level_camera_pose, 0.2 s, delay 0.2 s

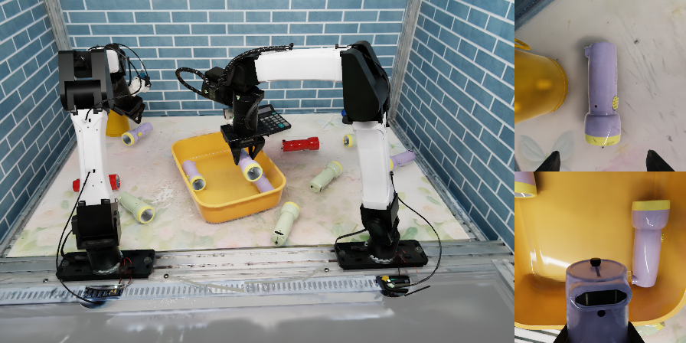R -30 516 802, -5 99 12, 92 -1 39, 36. L -403 556 1110, -3 89 46, 88 24 -41, 62. Camera 664, 0 57 82, 100 -1 0
R492629451495599512592499539036 L399639527497589546588524459062

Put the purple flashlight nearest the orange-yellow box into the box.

R493638457495599512591500541000 L400647533485590540586532461056
